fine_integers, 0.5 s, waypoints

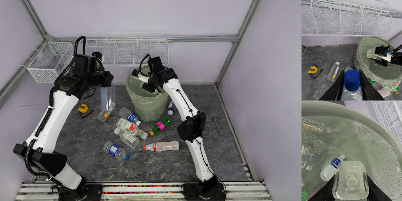R 514 -18 243, 52 41 -75, 85 -38 38, 56. L 430 160 378, 78 -24 -58, -17 -97 16, 30. Camera -121 -40 885, 62 0 -78, -1 -100 0
51420,-1835,24346,-23407,-17422,-11022,5608,42957,15988,37755,26053,-1204,13048,2971

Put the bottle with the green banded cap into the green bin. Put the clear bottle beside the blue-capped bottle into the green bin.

52166,-1951,14902,-23794,-17988,-8415,5066,42959,15996,37755,26054,-1202,13048,2552
